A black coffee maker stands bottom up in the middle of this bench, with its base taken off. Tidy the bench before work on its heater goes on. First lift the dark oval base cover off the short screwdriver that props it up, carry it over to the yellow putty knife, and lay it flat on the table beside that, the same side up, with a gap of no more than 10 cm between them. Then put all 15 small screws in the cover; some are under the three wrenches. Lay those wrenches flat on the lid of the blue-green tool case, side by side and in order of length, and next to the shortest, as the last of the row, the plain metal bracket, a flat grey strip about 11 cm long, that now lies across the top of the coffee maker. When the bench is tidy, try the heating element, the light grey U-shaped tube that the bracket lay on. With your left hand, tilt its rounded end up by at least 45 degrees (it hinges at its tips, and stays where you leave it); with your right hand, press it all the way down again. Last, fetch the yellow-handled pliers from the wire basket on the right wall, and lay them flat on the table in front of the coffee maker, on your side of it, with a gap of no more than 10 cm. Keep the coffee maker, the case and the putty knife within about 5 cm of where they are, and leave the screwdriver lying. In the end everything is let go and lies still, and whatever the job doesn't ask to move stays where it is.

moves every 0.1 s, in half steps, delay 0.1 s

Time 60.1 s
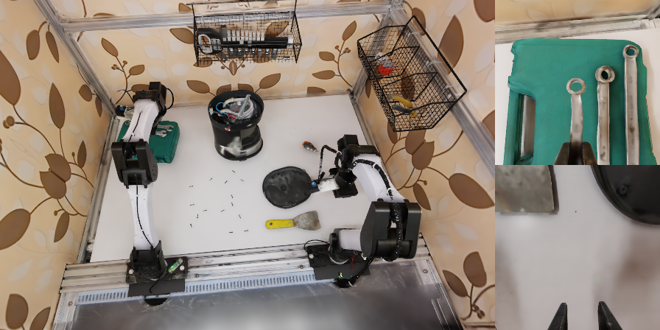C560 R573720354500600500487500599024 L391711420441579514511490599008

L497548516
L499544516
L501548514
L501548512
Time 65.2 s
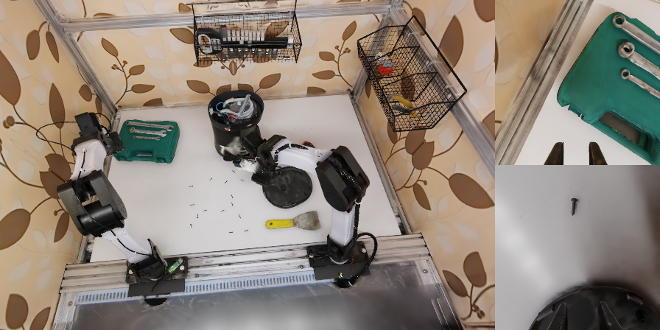C560 R507729373489599509539496592024 L370704396476580555590498543019

R411512532505524512500 L504454518525536514500
R423518527505522510500 L514458527521524510500
R435524526505520510500 L518464526517518508500
R452522522503516508500 L514466521516512505500
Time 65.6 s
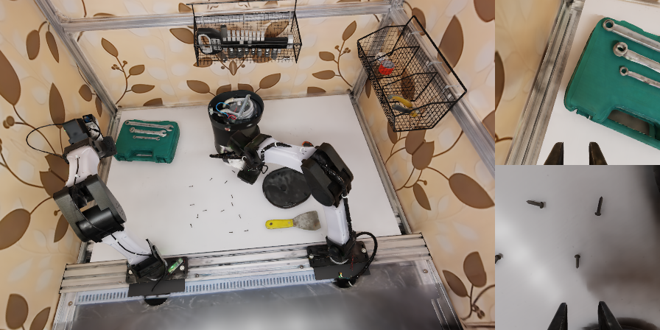C560 R494732376486598511549497587024 L367702395480576562596501529019

R464524519505512507500 L512468519516510503500
R468524517506508505500 L511470517514508503500
R471526515506504505500 L505480510510504503500
R473522514506502505500 L503490506
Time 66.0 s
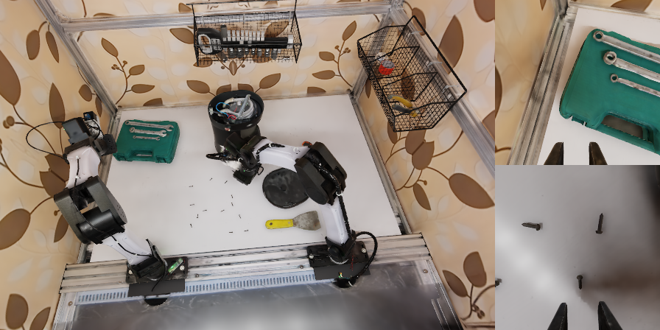C560 R492735377486598511553498585024 L369698397482572567597501525019

R477520514506500505500
R479518512506500505500
R481524510506500505500 L498502498
R483524509
